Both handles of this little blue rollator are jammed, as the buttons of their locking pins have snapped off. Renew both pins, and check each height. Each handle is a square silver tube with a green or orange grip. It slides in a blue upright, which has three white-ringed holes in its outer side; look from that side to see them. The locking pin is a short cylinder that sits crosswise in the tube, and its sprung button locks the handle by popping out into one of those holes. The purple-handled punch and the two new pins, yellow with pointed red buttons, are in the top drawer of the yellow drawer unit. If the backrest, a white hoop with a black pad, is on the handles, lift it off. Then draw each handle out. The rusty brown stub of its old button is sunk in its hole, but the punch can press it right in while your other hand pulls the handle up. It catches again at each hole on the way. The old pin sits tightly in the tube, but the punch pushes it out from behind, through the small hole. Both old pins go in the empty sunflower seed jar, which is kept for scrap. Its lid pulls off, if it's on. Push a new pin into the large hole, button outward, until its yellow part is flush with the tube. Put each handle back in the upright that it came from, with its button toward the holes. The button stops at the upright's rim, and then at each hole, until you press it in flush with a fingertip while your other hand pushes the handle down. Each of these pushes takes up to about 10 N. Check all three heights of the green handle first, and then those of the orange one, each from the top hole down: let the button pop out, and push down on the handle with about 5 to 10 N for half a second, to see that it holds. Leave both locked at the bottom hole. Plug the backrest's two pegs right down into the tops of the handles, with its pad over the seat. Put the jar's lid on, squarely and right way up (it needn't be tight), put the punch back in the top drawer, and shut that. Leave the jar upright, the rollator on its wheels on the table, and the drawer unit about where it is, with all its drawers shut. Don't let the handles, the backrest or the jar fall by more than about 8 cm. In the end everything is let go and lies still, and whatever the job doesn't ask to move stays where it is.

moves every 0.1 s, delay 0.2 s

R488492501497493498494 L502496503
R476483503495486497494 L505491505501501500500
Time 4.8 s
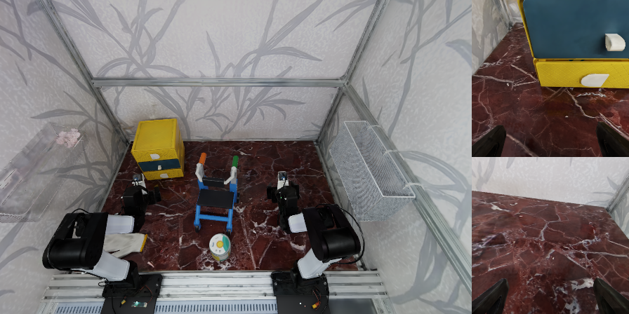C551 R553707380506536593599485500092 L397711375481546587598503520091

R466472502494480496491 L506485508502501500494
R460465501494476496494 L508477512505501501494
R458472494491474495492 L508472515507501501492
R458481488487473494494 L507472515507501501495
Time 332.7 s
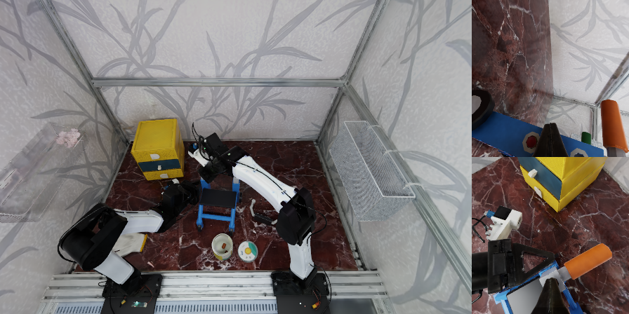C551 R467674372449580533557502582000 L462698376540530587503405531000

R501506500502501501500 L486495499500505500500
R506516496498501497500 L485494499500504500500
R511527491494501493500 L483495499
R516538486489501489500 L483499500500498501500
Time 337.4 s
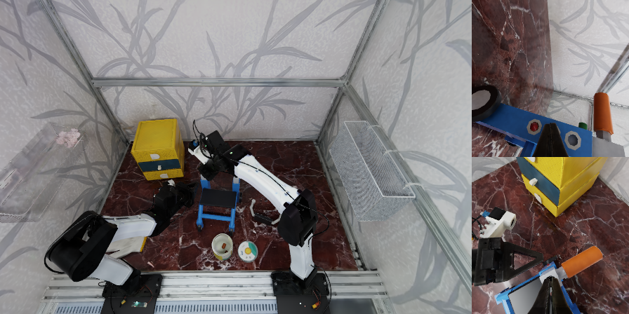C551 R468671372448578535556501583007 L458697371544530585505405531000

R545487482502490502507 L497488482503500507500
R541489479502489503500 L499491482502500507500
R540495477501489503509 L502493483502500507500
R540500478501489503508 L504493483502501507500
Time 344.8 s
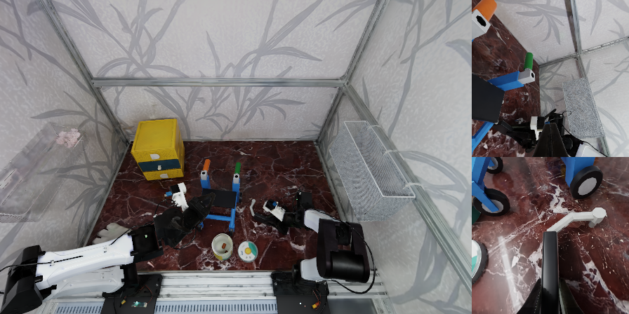C551 R534720341429566525540509591017 L481661338557514581534406492000

R499477493496501500490
R499473493496501500490
R494461501498501499490
R488449507500500499490
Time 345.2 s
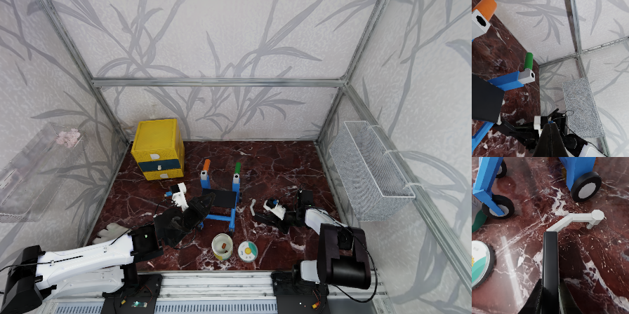C551 R534716340429566524541511591015 L481661338557514581534406492000

R485438511503500499490
R487435511505501500490
R489436508505503501490
R490437507505503502490
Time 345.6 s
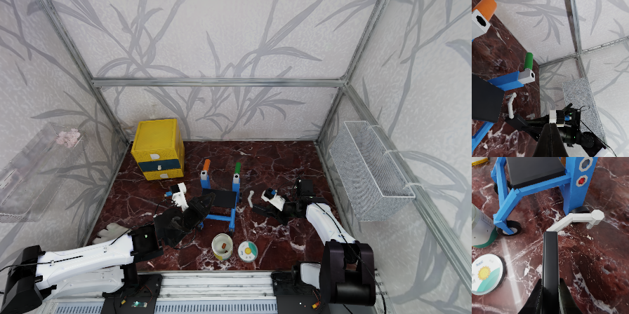C551 R531700344430567525539507592015 L481661338557514581534406492000

R486437508505501502490
R482437509506500502490
R470444510505497501490
R461453510502495501490
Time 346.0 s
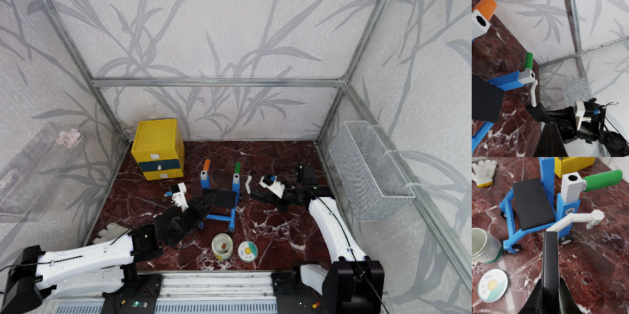C551 R527679348429564531540500592015 L481661338557514581534406492000

R457469510499493500490
R458482509498494499490
R461488508498495499490
R461492507499495499490
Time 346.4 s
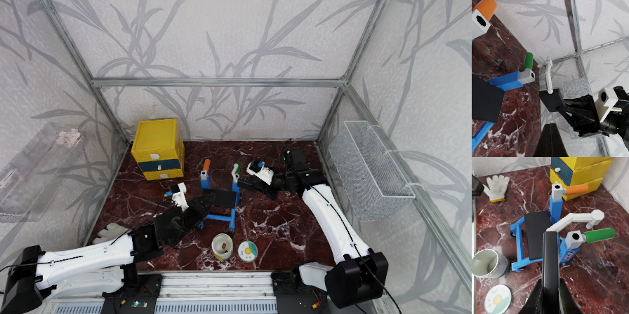C551 R513665351426562525531497595015 L481661338557514581534406492000

R460493507500494499490
R462494507500494499490
R473493507501497500490
R478493507502498501490
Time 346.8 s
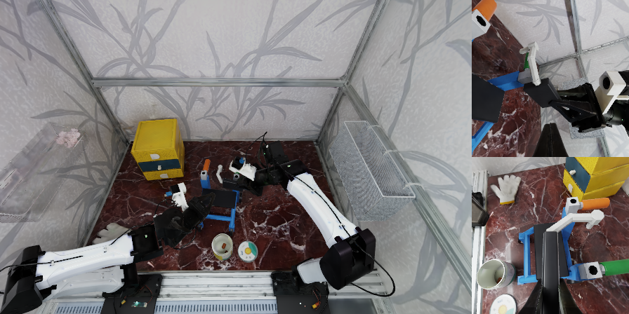C551 R500666352426566515521502598016 L481661338557514581534406492000

R481494505502498501490
R479494505503497501490
R480494505503497502490
R484493506503498502490
